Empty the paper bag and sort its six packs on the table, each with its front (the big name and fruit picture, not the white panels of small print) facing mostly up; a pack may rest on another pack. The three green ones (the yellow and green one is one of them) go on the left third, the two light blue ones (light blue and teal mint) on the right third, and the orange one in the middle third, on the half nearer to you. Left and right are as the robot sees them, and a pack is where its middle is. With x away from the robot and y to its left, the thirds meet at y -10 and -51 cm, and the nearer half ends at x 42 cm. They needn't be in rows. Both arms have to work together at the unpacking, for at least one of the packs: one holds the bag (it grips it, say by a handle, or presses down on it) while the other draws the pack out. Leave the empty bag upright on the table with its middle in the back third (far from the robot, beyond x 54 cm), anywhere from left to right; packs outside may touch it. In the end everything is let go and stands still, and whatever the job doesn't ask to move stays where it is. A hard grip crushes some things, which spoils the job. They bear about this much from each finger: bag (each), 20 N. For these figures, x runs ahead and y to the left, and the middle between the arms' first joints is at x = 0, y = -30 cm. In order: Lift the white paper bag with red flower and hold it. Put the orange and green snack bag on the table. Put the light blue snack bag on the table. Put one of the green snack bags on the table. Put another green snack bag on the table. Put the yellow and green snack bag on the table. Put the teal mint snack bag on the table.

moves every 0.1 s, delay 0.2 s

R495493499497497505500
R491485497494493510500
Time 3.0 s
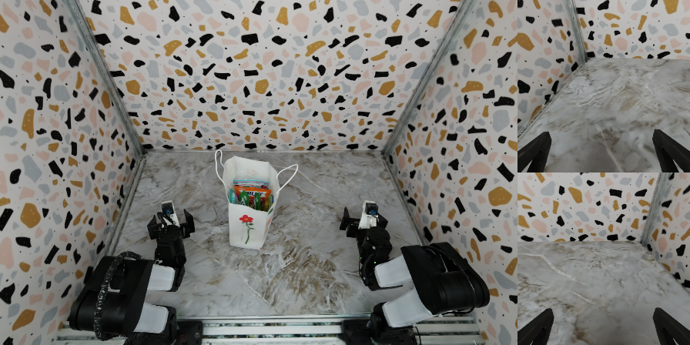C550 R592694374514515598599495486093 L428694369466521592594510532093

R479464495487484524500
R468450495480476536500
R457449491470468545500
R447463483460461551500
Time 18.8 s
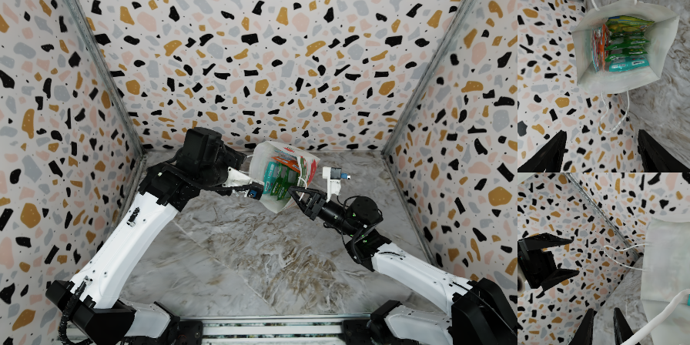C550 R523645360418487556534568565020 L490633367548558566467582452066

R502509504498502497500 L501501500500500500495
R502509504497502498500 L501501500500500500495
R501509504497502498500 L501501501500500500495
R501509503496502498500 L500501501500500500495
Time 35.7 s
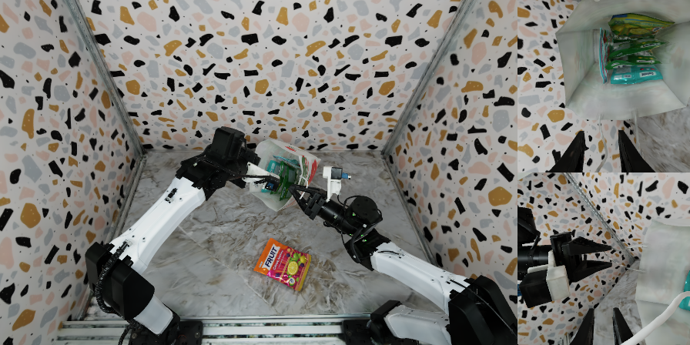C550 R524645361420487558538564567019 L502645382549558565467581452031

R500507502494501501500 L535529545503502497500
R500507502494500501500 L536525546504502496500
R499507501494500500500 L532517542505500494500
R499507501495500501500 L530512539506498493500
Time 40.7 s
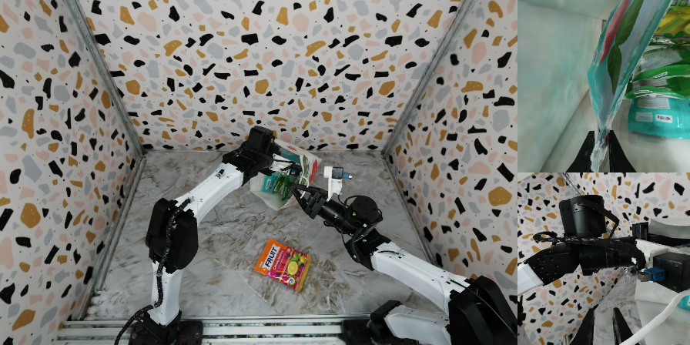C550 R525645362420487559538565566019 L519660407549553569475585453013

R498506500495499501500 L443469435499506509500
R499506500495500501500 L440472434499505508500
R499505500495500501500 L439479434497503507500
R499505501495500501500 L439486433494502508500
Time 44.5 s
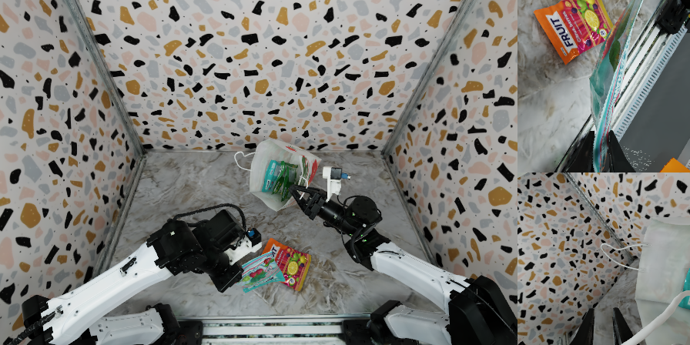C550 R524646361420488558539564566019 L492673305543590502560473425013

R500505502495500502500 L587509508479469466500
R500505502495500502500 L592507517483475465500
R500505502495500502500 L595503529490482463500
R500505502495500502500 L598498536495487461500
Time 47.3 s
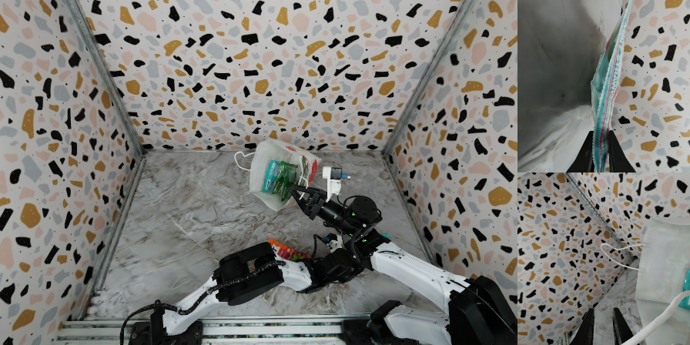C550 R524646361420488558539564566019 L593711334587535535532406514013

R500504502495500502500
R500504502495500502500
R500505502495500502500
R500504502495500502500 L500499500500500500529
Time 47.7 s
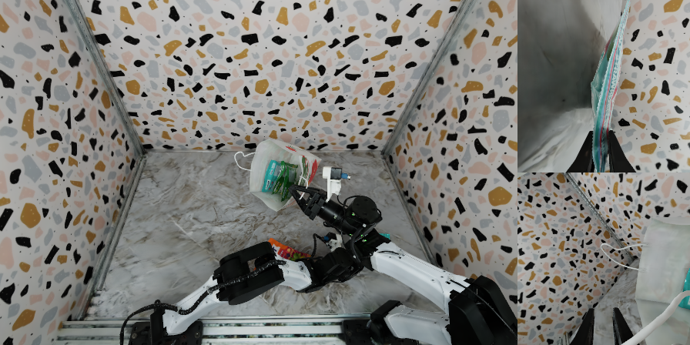C550 R524646361420488558539564566019 L593711335587535536532406514013

R500505502495500502500 L500499500500500500529
R500505502495500502500 L501498499500501499518
R500505502495500502500 L502496497
R500504502495500502500 L502496497
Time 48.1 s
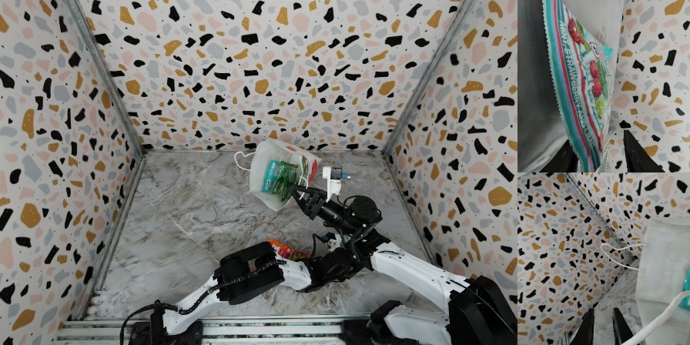C550 R524646361420488558539564566019 L592712336586535537532406514040

R500505502495500502500 L502496497
R500505502495500502500 L492496493
R500505502495500502500 L483496489
R500505502495500502500 L464495482
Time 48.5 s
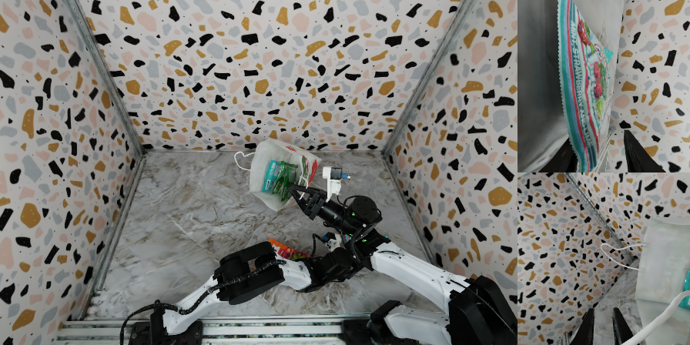C550 R524646361420488558539564566019 L592711336586535537532406514041

R500504502495500502500 L453485477
R500505502495500502500 L445460478505502497500
R500505502495500502500 L442445481508503498500
R500505502495500502500 L437437484512504500500
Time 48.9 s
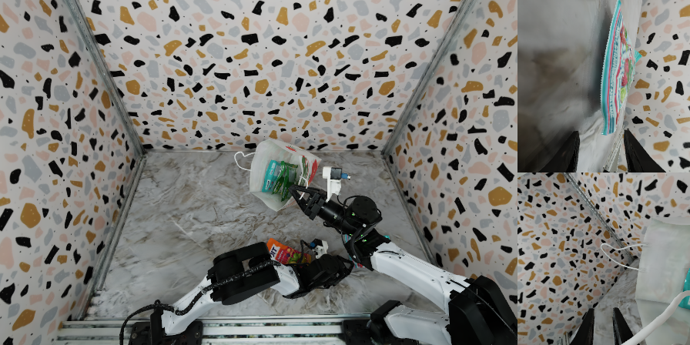C550 R524646361420488558539564566019 L579717332584541537537409516041

R500504502495500502500 L434436486514505503500
R500505502495500502500 L431445492516505507500
R500504502495500502500 L428456498516505512500
R500505502495500502500 L427468507516504518500
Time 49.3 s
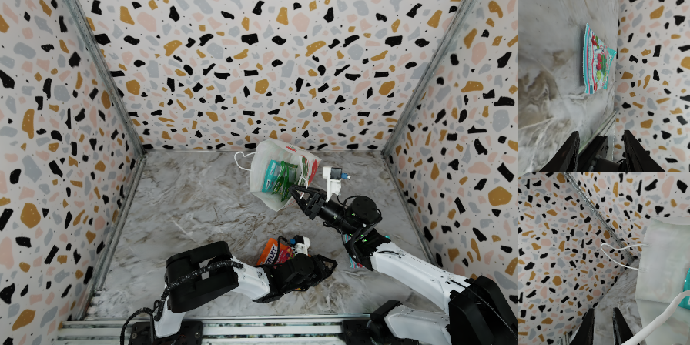C550 R524646361420488558539564566019 L559698327585536538537407506041

R500505502495500502500 L428476513516503523500
R500505502495500502500 L431483523517503527500
R500505502495500502500 L432490529517503531500
R500505502495500502500 L436492536518503535500
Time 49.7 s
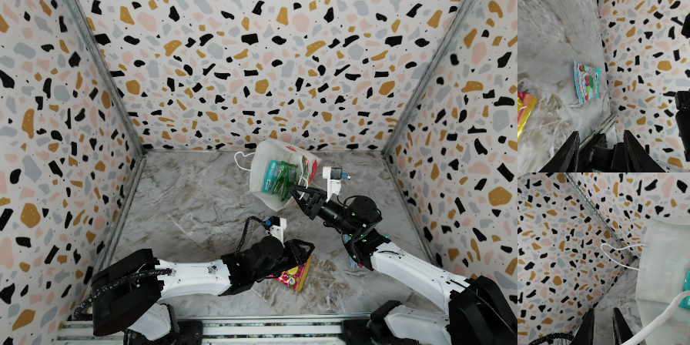C550 R524646361420488558539564566019 L538678333582534546543411489041

R500505502495500502500 L442483539520505535500
R500505502495500502500 L451473541525511540500
R500505502495500502500 L456468542528515545500
R500505502495500502500 L467468538530519549500
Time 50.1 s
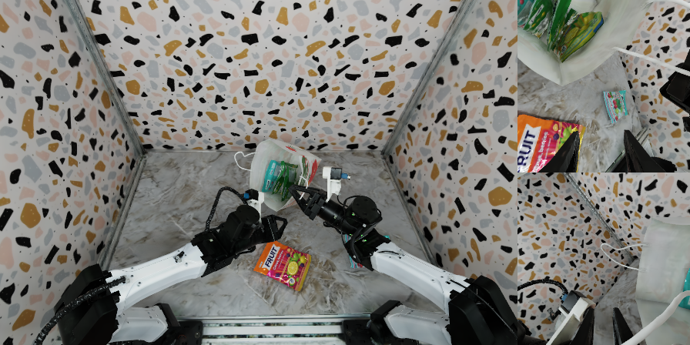C550 R524646361420488558539564567019 L518669350569544558566430475041

R500504502495500502500 L474475535529521551500
R500505502495500502500 L481492522521519544500
R500505502495500502500 L484501513515515536500
R500504502495500502500 L488508501507510524500
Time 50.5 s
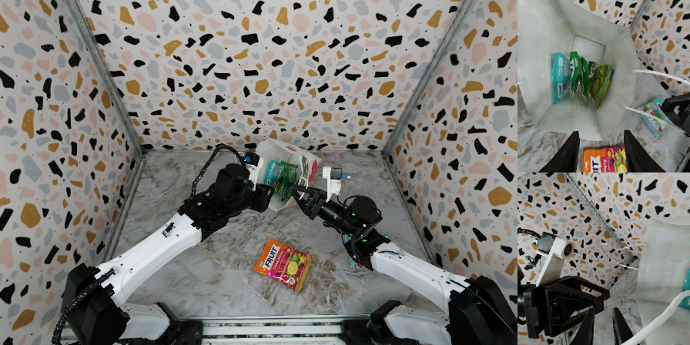C550 R524646361420488558539564567019 L509653366558549565581472450041

R500504502495500502500 L492508497503506515500
R500505502495500502500 L494506496501503509500
R500505502495500502500 L495504497500502505500
R500505502495500502500 L496502498500501504500
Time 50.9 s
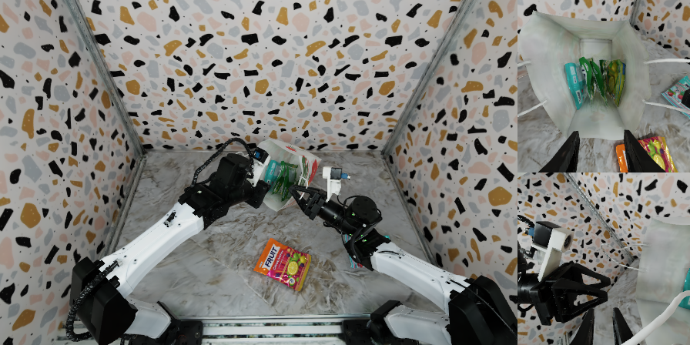C550 R524646361420488558539564567019 L507653369553555565579495439041

R500505502495500502500 L496502498
R500504502495500502500 L497501498
R500505502495500502500 L498500499
R500505502495500502500
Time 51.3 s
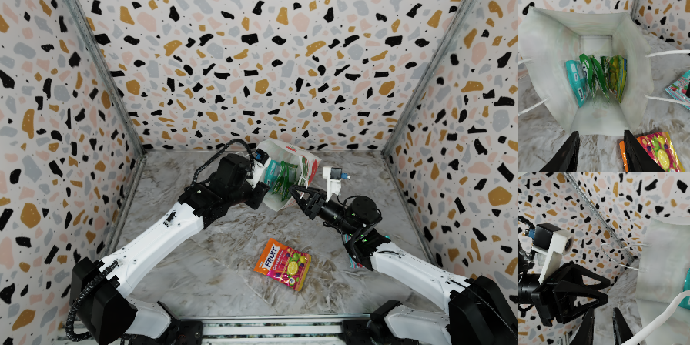C550 R524646361419488558539564567019 L506654368552557564579498438041

R500504502495500502500
R500504502495500502500 L500498500
R500505502495500502500
R500504502495500502500
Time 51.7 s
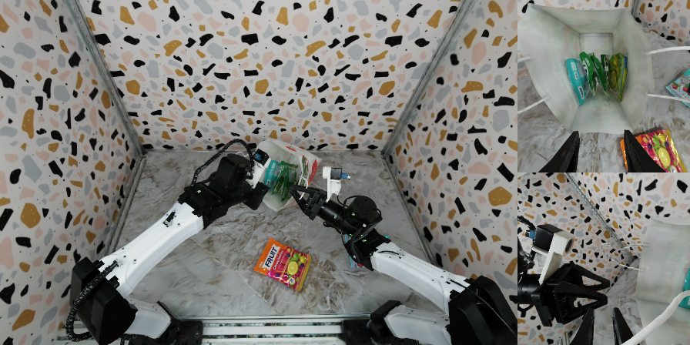C550 R524646361419488558538564567019 L506654368551557564579498438041

R500505502495500502500
R500505502495500502500
R500505502495500502500
R500504502495500502500 L506506507497500498500
R500505502495500502500 L511514514495501497500
R500505502495500502500 L521530528490503495500
R500505502495500502500 L530543536487504493500
R500504502495500502500 L536545537488505491495
R500505502495500502500 L539539532490505490495
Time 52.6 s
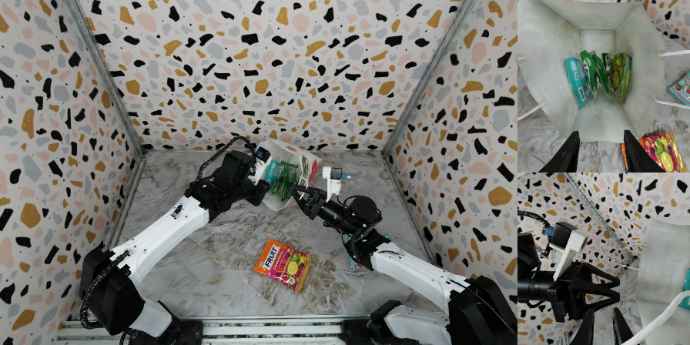C550 R524646361419488558538564567019 L508659374551561561579495439041

R500505502495500502500 L539528525495505490500
R500504502495500502500 L538521523499503491500
R500505502495500502500 L533518519501502492500
R500504502495501502500 L529517517502502494500
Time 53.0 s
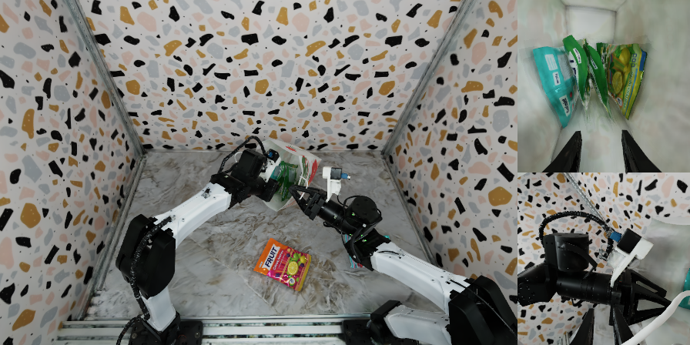C550 R524646361419488558538564567019 L517675384554566552577485438037

R500504502495501502500 L526515515502502495500
R500504502495500502500 L523513514502502495500
R500504502495500502500 L521513514501502496500
R500505502495500502500 L519514514501501496500
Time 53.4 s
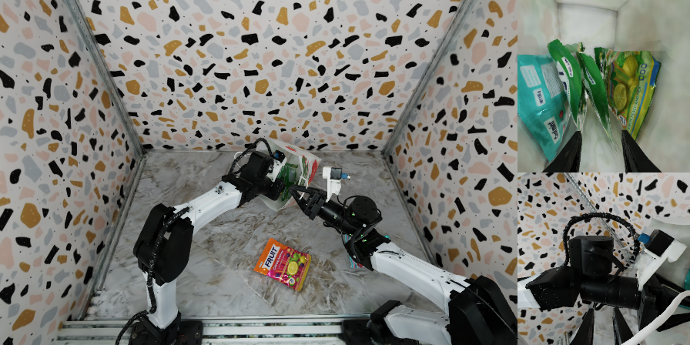C550 R524646361419488558538564567019 L523682390556564553577484438037

R500504502495501502500 L517514517503498498495
R500505502495501502500 L514515520505495500495
R500504502495500502500 L510514521505493501494
R500504502495500502500 L507512520506491501495
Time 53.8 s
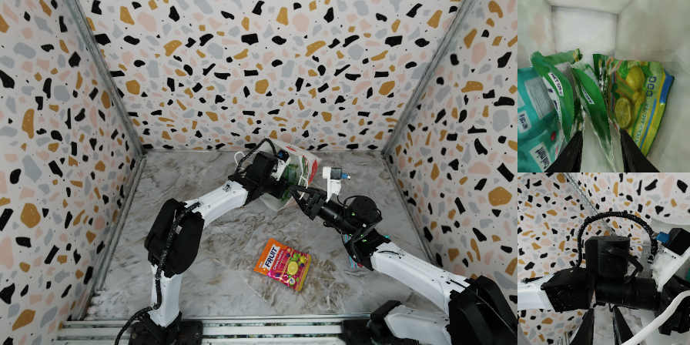C550 R524646361419488558538564567019 L527685395557562554576484438034

R500504502495500502500 L503508515504493501500
R500504502495501502500 L500505511503494500500
R500504502495501502500 L499504509502496500495
R500504502495501502500 L499505508501496499495
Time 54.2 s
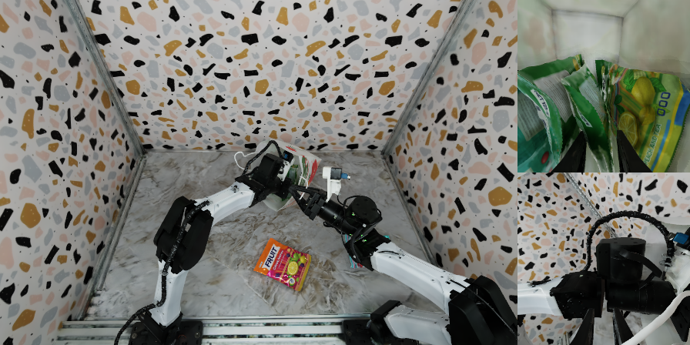C550 R524646361419488558538564567019 L530688398554561558579488440028

R500505502495500502500 L499505507501497499494
R500504502495500502500 L500505506501498499494
R500504502495500502500 L500505505501498500494
R500505502495500502500 L501505503500499500494
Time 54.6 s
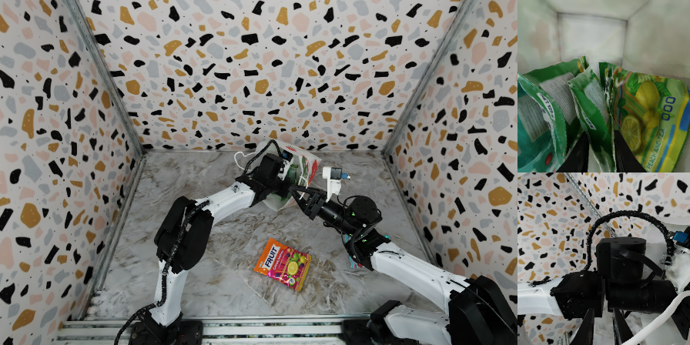C550 R524646361419488558538564567019 L530688399553560560580488442022

R500504502495500502500 L501506501500500500494
R500505501495500502500 L501506501500500500494
R500505501495500501500 L501506500499501500494
R500505501495500501500 L501507499499501500494
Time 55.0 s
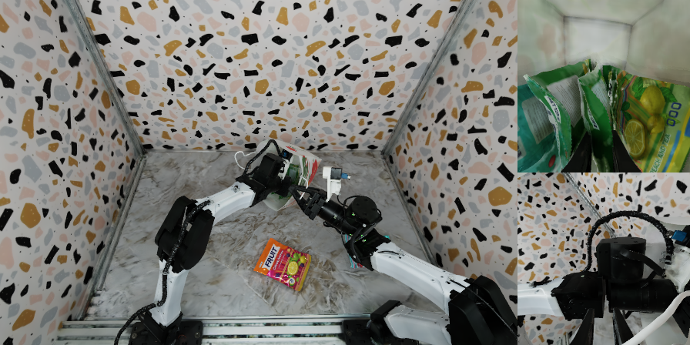C550 R524646361420488558539564566019 L530687400552559562582488443017

R500505501495500501500 L501507498498502500495
R500505501495500501500 L501507498
R500505501495500501500 L501507497498502501507
R500505501495500501500 L501507497
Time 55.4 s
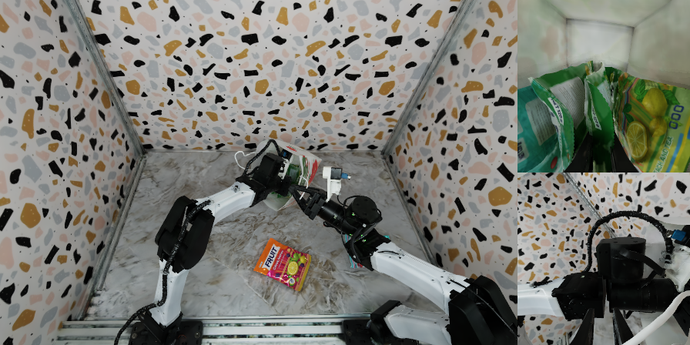C550 R524645362420488558539564566019 L530687401551558563582489444015

R500505501495500501500 L501507497
R500505501495500501500 L501507497
R500505501495500501500 L501507497
R500505501495500501500 L501507497
R500505501495500501500 L501507497
R500505501495500501500 L501507497
R500505501495500501500 L501507497
R500505501495500501500 L500505496
R500505501495500501500 L499504494
R500505501495500501500 L495499490
R500505501495500501500 L491494486499501501500
R500505501495500501500 L486487479
R500505501495500501500 L480479472
R500504502495500502500 L474467465498500503500
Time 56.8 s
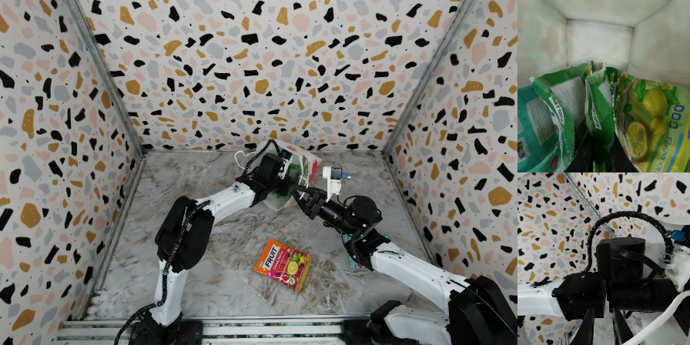C550 R524646361420488558539564566019 L529687400551558563582489444015

R501504502495501502500 L469459460497500504500
R501504502495501502500 L465453456496499505500
R501504502495501502500 L463446454497499505500
R501504502495501502500 L463442454497499506500
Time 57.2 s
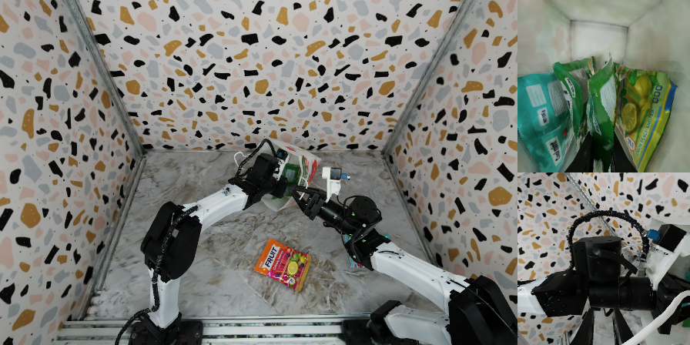C550 R524646361419488558538564567019 L524680394551559562582489444014

R501504502495501502500 L465442456497500506500
R501504502495501502500 L468441459496501506500
R501504502495501502500 L471436461496502506500
R501504502495501502500 L471433461496502506500
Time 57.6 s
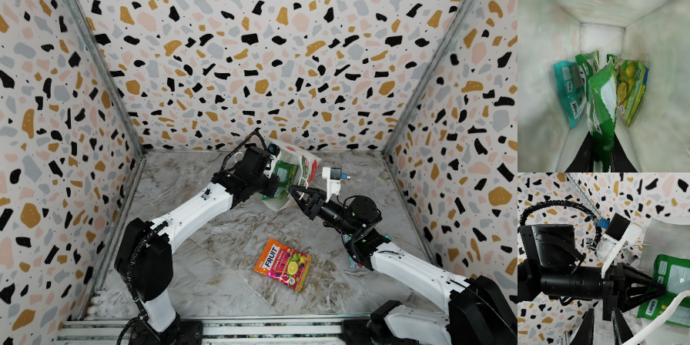C550 R524646361419488558538564567019 L515666383547564561583491446014

R501504502495501502500 L470434459496502506500
R500504502495500502500 L468438457495502507500
R500504502495500502500 L467442455494502508500
R501504502495501502500 L463452454493503510500
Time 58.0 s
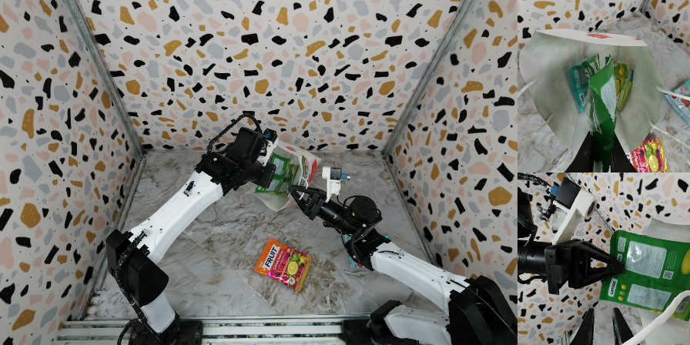C550 R524646361419488558538564567019 L510647377545568558583492445014

R501504502495501502500 L461467454492504512500
R501504502495501502500 L447505451491509520500
R501504502495501502500 L434532449491513526500
R501504502495501502500 L426546449493516529500
